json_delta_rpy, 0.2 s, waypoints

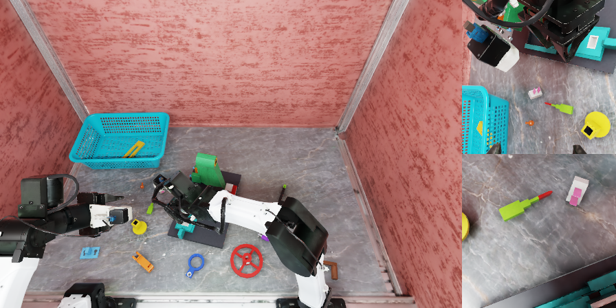R 286 112 113, 38 52 -77, 83 -56 3, 40. L 201 221 263, 57 -49 -66, -78 -6 -63, 45. Camera -123 -66 882, 63 -1 -78, 0 -100 1

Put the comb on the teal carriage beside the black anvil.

{"right": {"position": {"x": 39.3, "y": 28.5, "z": -10.8}, "rotation": {"roll": 6.6, "pitch": -4.1, "yaw": -11.0}}, "left": {"position": {"x": 6.0, "y": 0.6, "z": 4.4}, "rotation": {"roll": -0.3, "pitch": -2.6, "yaw": 1.5}}}
